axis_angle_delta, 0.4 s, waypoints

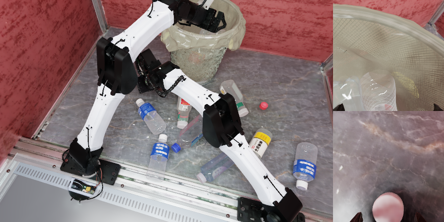R 387 227 22, 37 44 -82, 66 -75 -11, 49. L 563 -6 252, 59 -60 -54, -59 -77 22, 82. Camera -120 2 701, 51 13 -85, 25 -97 0

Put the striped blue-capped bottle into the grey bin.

right position: 0.1 0.0 0.0; rotation: 0.29 -0.09 0.95 0.6; gripper: 5.0
left position: -0.1 0.0 0.4; rotation: -0.83 -0.54 0.10 0.6
